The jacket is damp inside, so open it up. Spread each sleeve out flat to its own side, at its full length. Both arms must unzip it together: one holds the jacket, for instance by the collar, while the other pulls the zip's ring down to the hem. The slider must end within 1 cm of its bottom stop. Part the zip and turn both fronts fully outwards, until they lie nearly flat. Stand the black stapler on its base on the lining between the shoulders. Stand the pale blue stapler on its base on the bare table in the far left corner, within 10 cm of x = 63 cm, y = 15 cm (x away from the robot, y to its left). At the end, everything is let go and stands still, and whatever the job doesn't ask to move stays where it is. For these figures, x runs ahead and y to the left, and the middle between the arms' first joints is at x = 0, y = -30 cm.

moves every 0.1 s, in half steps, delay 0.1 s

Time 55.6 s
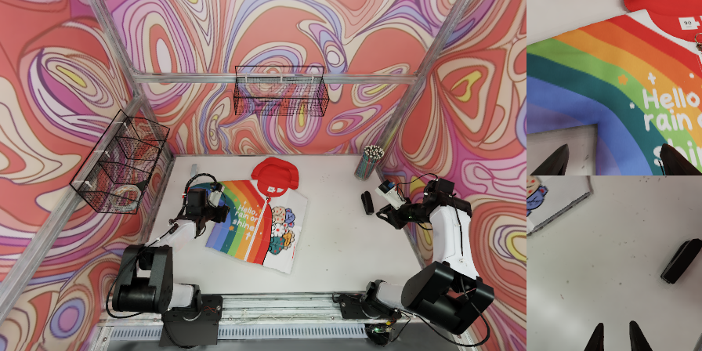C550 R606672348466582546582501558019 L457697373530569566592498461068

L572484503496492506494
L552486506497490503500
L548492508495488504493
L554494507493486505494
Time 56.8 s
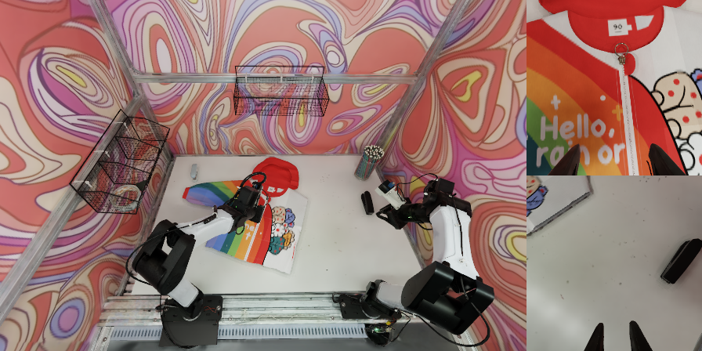C550 R606672348466582546582501558019 L493698371526577559592499460051

L574498504493490505500
L558496501495492504500
L551498500493490505495
L555498498491490505495
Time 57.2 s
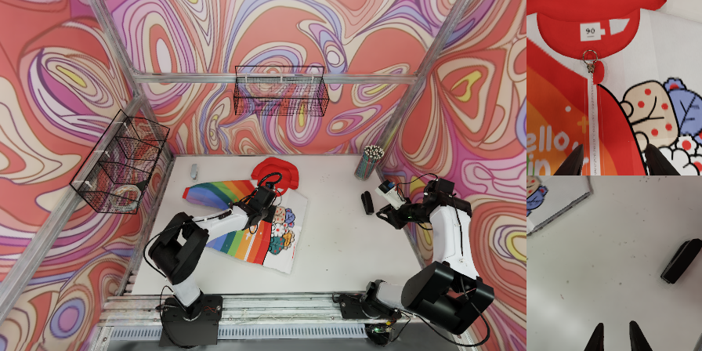C550 R606672348466582546582501558019 L504699370525578557592499461046

L567498502491490505500
L556500496493492505500
L541502495494492507495
L529502498494490507495
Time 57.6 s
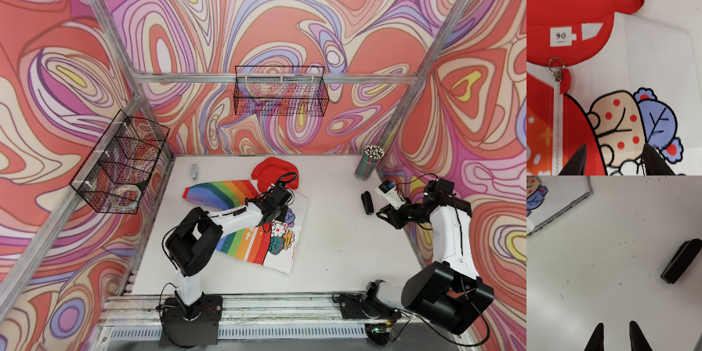C550 R606672348466582546582501558019 L516700370523581554593499462041

L530500501496492506500
L530498499496494506500
L523498498496494506500
L517496500496494506500
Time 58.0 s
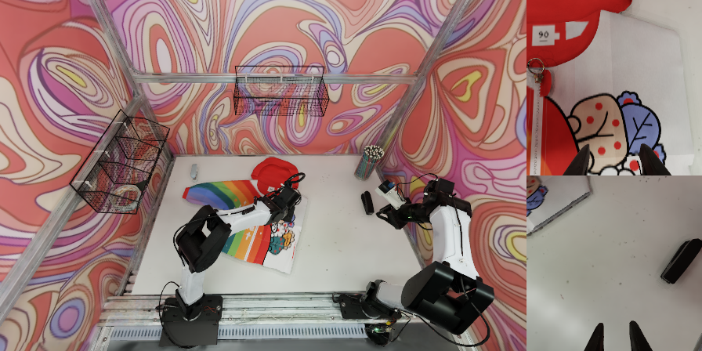C550 R606672348466582546582501558019 L522700370522582553593499464037

L513498501498494505500
L511498500498496507500
L511498500498496507500
L513498499498496505500
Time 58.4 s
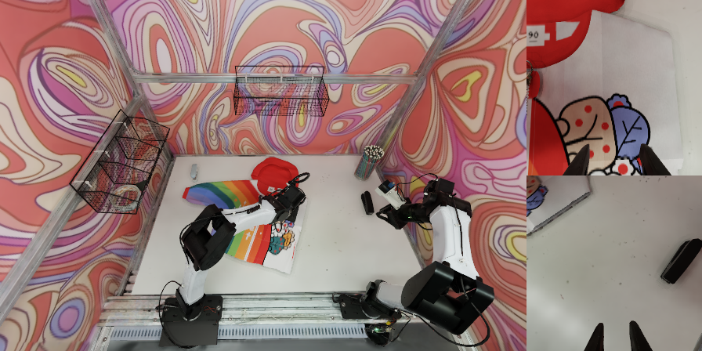C550 R606672348466582546582501558019 L525701370521583552593499465037

L509496501500496504500
L503496501500496504500
L499496503500496504500
L497494503
